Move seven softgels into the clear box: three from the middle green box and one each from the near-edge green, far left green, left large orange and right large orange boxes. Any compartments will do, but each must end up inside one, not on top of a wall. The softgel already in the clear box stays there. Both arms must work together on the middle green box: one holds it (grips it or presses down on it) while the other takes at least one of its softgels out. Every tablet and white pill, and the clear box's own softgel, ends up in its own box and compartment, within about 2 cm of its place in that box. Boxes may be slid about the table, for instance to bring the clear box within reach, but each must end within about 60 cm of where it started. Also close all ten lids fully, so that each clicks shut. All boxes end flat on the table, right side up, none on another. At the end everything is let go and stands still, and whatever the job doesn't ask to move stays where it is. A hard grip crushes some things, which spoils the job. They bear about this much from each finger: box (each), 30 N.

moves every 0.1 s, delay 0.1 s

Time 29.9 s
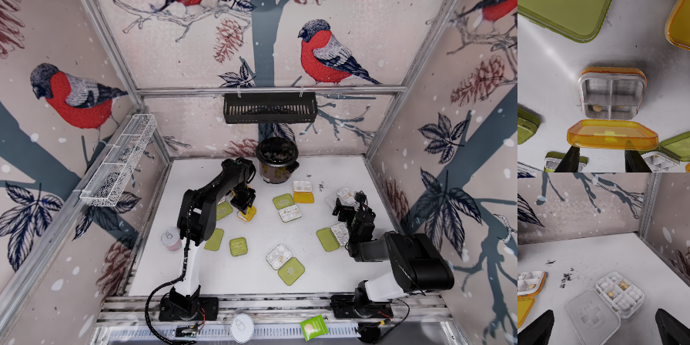C550 R593696367520526594598503479091 L484707364513599492547500588037

L485514517508499508500
L488514517508499507500
L489514516508499506500
L490514516508499506500
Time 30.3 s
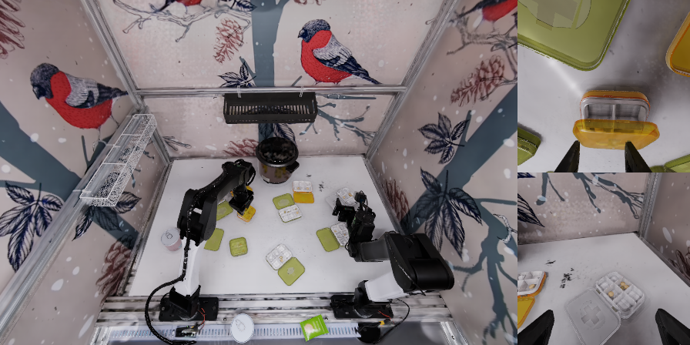C550 R593696367520526594598503479091 L482711366508600496547500588037

L490515516508499506500
L490514516508499506500
L493511515507499505500
L495510514507499504500
